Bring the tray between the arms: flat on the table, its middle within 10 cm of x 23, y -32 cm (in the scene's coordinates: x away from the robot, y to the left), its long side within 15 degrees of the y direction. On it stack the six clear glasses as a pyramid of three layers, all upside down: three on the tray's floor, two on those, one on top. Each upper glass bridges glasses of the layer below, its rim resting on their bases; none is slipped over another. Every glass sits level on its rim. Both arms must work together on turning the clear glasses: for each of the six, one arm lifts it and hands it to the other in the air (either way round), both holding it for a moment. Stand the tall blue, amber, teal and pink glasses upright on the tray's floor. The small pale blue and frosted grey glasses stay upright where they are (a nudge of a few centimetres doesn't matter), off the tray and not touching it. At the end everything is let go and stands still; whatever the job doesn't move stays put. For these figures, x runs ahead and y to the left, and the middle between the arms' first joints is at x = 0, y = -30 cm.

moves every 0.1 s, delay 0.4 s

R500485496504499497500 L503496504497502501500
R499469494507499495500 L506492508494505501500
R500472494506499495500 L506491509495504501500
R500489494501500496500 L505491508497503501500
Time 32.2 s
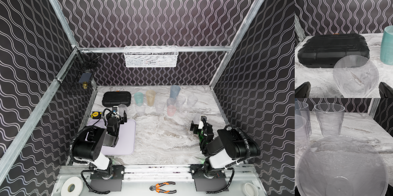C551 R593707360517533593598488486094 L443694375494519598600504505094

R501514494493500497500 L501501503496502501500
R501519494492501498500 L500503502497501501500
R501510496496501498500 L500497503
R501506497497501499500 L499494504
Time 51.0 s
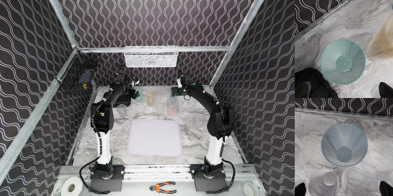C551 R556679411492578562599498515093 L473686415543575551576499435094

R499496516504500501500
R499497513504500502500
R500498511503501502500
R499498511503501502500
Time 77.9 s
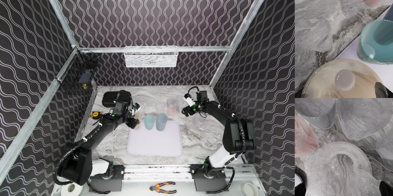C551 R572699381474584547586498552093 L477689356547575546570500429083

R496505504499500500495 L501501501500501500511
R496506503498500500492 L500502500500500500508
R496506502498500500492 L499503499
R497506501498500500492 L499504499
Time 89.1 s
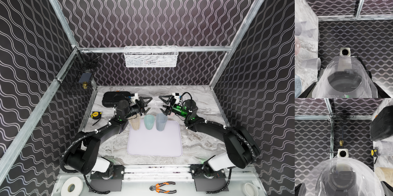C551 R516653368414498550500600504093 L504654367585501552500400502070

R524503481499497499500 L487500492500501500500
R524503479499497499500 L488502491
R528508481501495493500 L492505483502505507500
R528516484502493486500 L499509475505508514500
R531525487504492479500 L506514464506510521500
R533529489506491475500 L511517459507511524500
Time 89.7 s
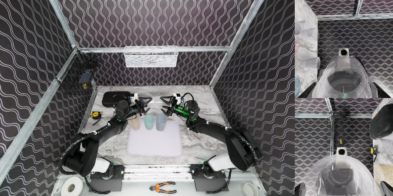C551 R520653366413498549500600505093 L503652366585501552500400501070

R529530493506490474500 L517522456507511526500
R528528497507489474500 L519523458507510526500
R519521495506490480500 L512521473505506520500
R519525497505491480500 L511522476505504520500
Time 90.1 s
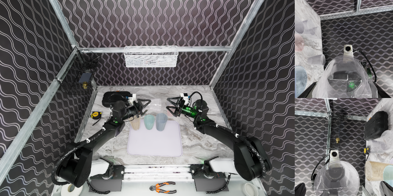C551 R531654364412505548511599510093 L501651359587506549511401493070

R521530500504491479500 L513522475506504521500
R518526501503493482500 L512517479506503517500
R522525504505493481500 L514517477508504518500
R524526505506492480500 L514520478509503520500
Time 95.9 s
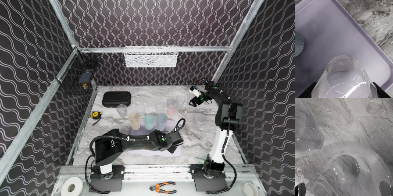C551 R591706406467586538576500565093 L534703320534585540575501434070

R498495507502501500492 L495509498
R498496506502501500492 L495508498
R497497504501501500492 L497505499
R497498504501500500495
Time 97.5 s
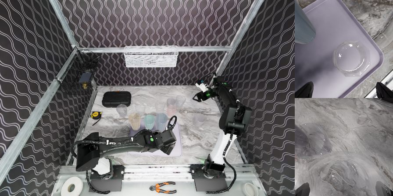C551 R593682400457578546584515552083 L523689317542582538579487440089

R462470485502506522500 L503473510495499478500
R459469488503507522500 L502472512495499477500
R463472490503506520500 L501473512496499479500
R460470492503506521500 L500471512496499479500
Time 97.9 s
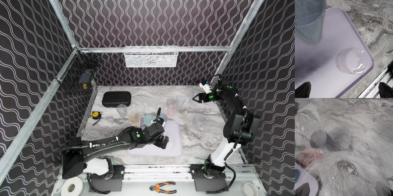C551 R585675390445569547583538541083 L519682322556574536578466448093

R460469495503506522500 L501469512496499478500
R462473494503506520500 L500472512497499479500
R460471494503506521500 L499470513497499478500
R459469496503507521500 L499468514497499477500
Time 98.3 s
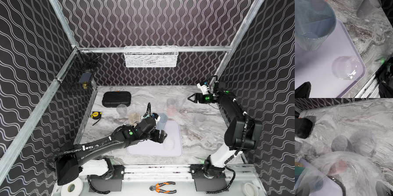C551 R575671387438560550579550536083 L517678326565566536574453453093

R463469497504506520500 L499469514497499478500
R462469497503506521500 L498467515497499477500
R463469498503507521500 L497466515497499476500
R468471498503507519500 L497468513498500478500
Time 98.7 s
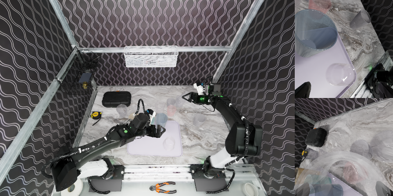C551 R563667386432550554570565529083 L515674331574556537567438459093

R467469497502507519500 L496466514498499477500
R468467497502507521500 L494463515498499476500
R474470497503506518500 L494466513498499478500
R473471492502506519500 L491465514497499477500
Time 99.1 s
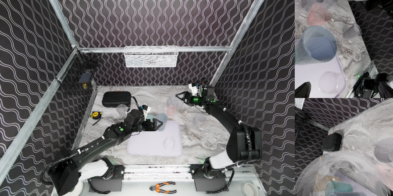C551 R548663384425537555556579523083 L511668339582543539556423468093

R472471490501506520500 L489464515496498476500
R478473491502505517500 L491469512498499480500
R477473487501503518500 L488471514496498480500
R479474486501503519500 L487473514494498479500
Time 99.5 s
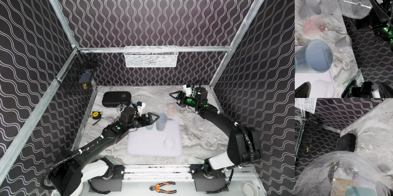C551 R538660382422528556544588518083 L508664344585531542544414474093

R484478486502503516500 L488479513495498483500
R484479484502501516500 L488483512494499484500
R488478486502501515500 L488484510495499485500
R489479486502500515500 L486486511495498486500
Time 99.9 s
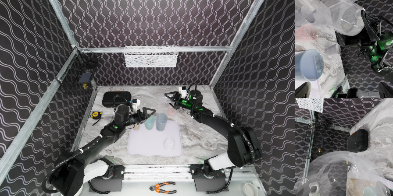C551 R529658379419519556530595511083 L504658349587518545529406482093

R493481488503500512500 L490488507497499489500
R495483490503500510500 L492489505498500491500
R497486492503501508500 L493492504498500492500
R497488491503500508500 L493495504498500493500
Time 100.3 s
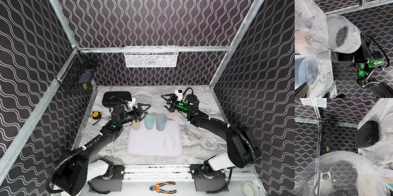C551 R522657374416512554517598505083 L499656355586510550516402492093

R498491492503500507500 L494497504499500494500
R498492493503500506500 L494496504499500494500
R497493493503500506500 L494495504500500494500
R497494492503499506500 L493495504500500494500
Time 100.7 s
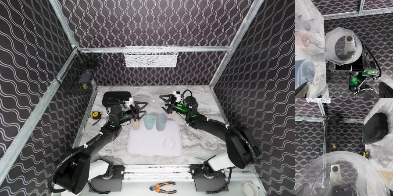C551 R518655371414506551508600503083 L495656357585506552507400499093

R499496494503500505500 L495494502501501496500
R502496497503501503500 L498493500502501497500
R502495498504501502500 L500492498503502498500
R503495498504501502500 L500493498503502498500
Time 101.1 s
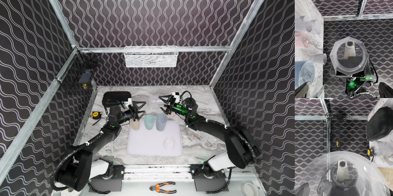C551 R517654369413502550504600502083 L493657359584504553503400503093

R503495498504501502500 L500494498503502499500
R503495498504501501500 L500495498502502499500
R503496498504501501500 L500496499
R502496499503501501500 L500497500
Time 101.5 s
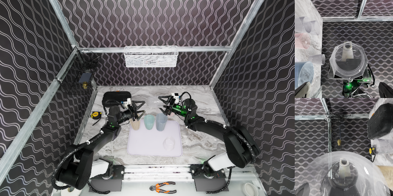C551 R516655369413501549502600500083 L492657360584503554501400504093

R502496499 L500498500
R501496500
R501497500
R501498499
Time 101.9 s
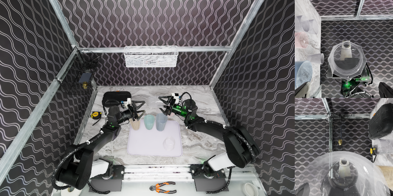C551 R516655368413500549501600502083 L493656359585501553500400502093

R501498499
R501498499
R500498499
R500498499
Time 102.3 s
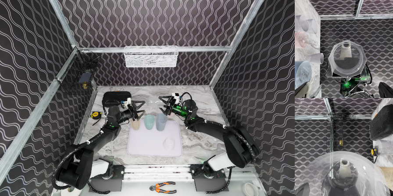C551 R516654368413498550500600503083 L493656359585501552500400502093

hold
hold
hold
hold
hold
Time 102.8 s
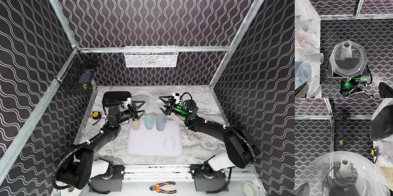C551 R517653368413498550500600504083 L493656359585501552500400502093

L499496502
L498493504
L500493504
L503493503
L515495507
L523497512
L525497513
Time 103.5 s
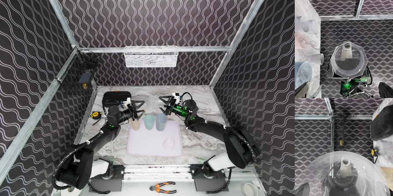C551 R517653368413498550500600504083 L492655360585501553500400502093

L522495513
L517493512502498499500
L516491511503498499500
L514491510503498499500
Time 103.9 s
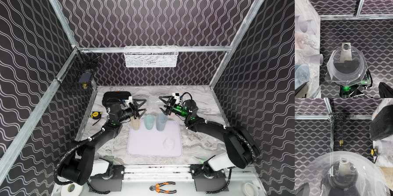C551 R517654368413498550500600504083 L496655362586502552500400503093

L512490508503499499500
L511490507503499499500
L510491506503499499500
L511492506503499499500
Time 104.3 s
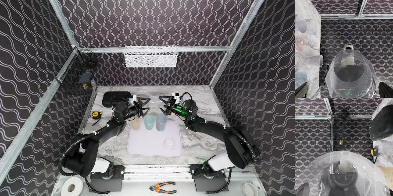C551 R517654368413498550500600504083 L501656365586503551501400504093

L510492506503499499500
L508492505503499499500
L505491503503499499500
L504491502503499499495
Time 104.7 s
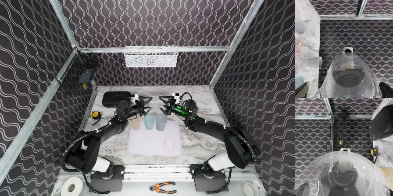C551 R517654368413498550500600504083 L504656367586503552501400504093

L504491501503500499495
L504491501503500499492
L504491501503500499492
L504493501503500499492
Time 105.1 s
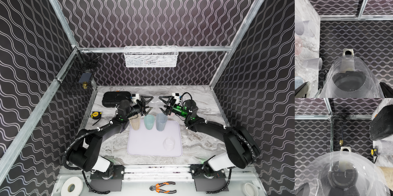C551 R517654368413498550500600504083 L505656368585503552501400504093

L502497501502499499492
L501500500501499500492
L500500500500500500492
L499500500500500500492
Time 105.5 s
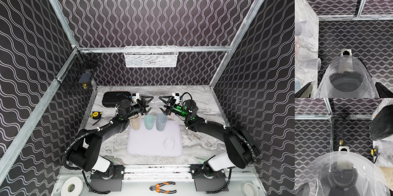C551 R517654368413498550500600504083 L506654368585501552500400502082

L499500499500500500492
L499500499500500500495
L499500499500500500495
L499500499500500500506
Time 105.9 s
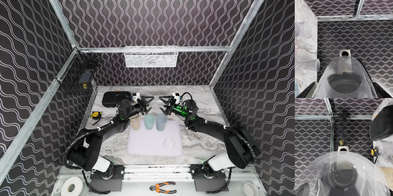C551 R517653368414498550500600504083 L506654369585501553500400501073

hold
hold
hold
R500501500500500500514
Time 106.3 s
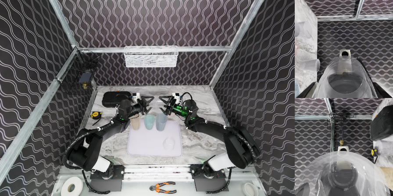C551 R517653368414498550500600504083 L506654369585501553500400501072

R500501500500500500511
R500501500500500499507
hold
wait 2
R512502491499499499500 L494500495
